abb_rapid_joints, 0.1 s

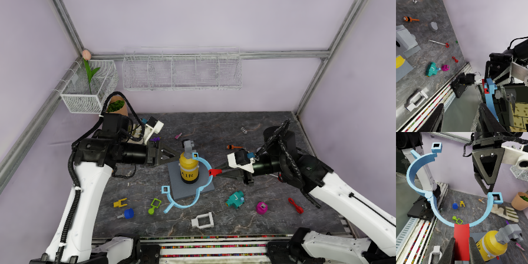R joints 41 65 67 -29 -47 -34, 163 -5 358, -2 96 -29, 97 9 22, 18. L joints -6 69 83 -73 61 -10, 213 135 365, 15 -90 -42, -35 -44 82, 41. Camera -110 67 878, 63 -2 -77, -2 -100 0
T_ROB_R: MoveAbsJ [41.2,64.9,67.3,-28.8,-47.1,-34.3], vmax, fine, tool0;
T_ROB_R: g_MoveTo 17.9;
T_ROB_L: MoveAbsJ [-5.7,68.6,83.1,-73.0,60.5,-9.8], vmax, fine, tool0;
T_ROB_L: g_MoveTo 41.1;

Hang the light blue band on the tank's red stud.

T_ROB_R: MoveAbsJ [41.2,65.4,66.4,-29.0,-47.4,-33.1], vmax, fine, tool0;
T_ROB_R: g_MoveTo 0.2;
T_ROB_L: MoveAbsJ [-13.3,72.0,91.6,-80.8,61.2,-23.2], vmax, fine, tool0;
T_ROB_L: g_MoveTo 40.1;
